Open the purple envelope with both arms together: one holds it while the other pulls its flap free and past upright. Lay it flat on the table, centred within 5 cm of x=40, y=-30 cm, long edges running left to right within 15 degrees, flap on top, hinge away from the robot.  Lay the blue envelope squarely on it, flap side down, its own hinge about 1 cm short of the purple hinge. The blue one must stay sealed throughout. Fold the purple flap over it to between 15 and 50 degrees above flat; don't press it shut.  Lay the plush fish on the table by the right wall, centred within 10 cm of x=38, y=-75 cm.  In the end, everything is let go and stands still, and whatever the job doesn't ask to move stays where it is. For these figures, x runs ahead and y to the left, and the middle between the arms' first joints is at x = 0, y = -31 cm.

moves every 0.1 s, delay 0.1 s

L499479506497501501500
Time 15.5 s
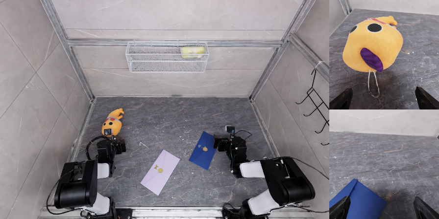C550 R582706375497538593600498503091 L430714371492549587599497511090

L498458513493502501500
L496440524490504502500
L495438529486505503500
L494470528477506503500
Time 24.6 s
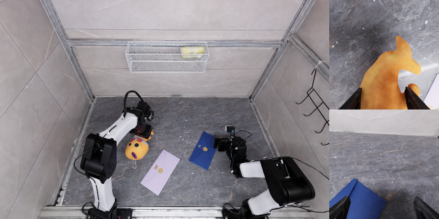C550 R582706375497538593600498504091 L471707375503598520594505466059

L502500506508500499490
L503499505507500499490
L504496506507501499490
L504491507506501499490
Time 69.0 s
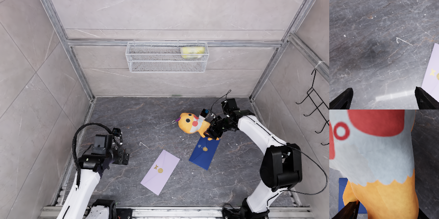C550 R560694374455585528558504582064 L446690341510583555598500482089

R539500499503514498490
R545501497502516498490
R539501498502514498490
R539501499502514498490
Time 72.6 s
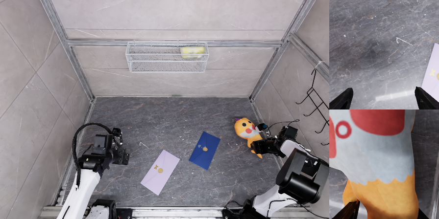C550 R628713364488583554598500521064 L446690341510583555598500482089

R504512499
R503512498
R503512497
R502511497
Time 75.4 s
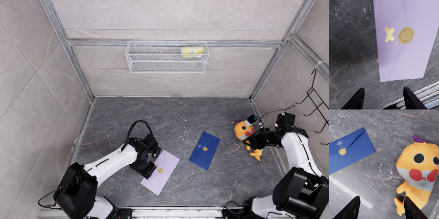C550 R599688359466584543579501561058 L476711323507600495582491444055

R419512491498460507486
R421513492497460507486
R422509493499461507486
R423505495500461508486
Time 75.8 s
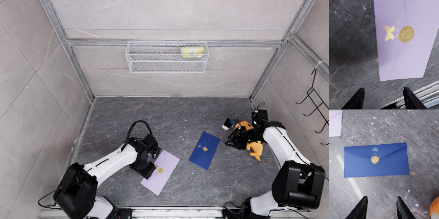C550 R577693358450583524552506585039 L476711323507600494583491444055

R423503496501462509488
R424503496501462509494
R424503494500462510500
R424503492499462510500
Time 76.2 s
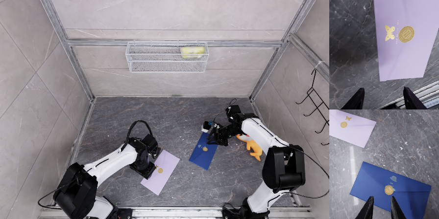C550 R550697360439579500509507599025 L476711323507600494583491444055

R425503490498463510500
R426504488497463510500
R434508483496464510500
R442512479494465509500
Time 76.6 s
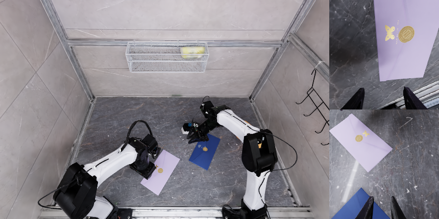C550 R525700362437575478471503596025 L476711323507600494583491444055

R458518472493470508500
R470521469492473507500
R480524465492476507500
R482526467493477508500
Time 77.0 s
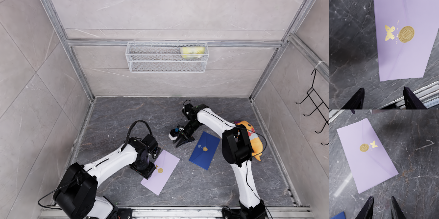C550 R512709358442570459445502583025 L476711323507600494583491444055

R489517472494484506500
R494506479494490504500
R498495485495495502500
R500493488494497502500
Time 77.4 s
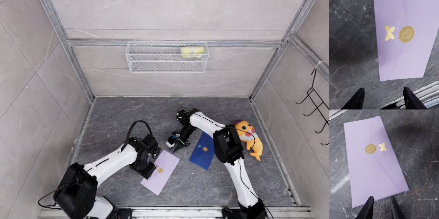C550 R509715354444568452434500575025 L476711323507600494583491444055

R500494488494498501500
R501494488493499500500
R501496489494499500500
R500498492495499499500
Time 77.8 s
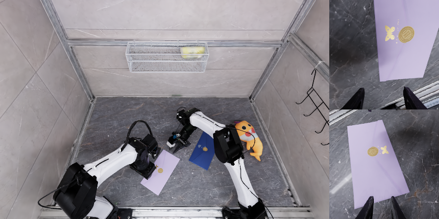C550 R510713352444566449433501575025 L476711323507600494583491444055

R500500495497500499500
R500501497
R500501498
hold
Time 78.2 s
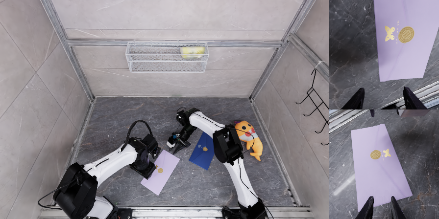C550 R509713351444565448433503574025 L476711323507600494583491444055

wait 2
L501509499
L504517498500499500500
L505525497
L506528495499498500500
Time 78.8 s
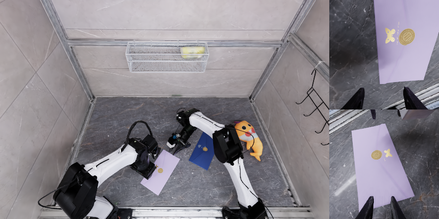C550 R510713351445564447433504574025 L477714323507600495583491445055

L506523497
L506519498
L506516499
L504514498
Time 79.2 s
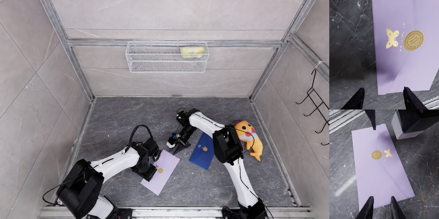C550 R510713351445564447434504575025 L478719323508600496584491446055

L503513497
L502513496
L501512495
L500513495
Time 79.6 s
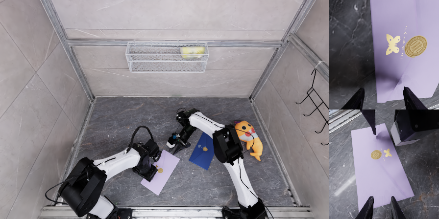C550 R509714351445565447434504575025 L478722323508600496584491447055

L501513495
L501512495
L501510495
L501507495
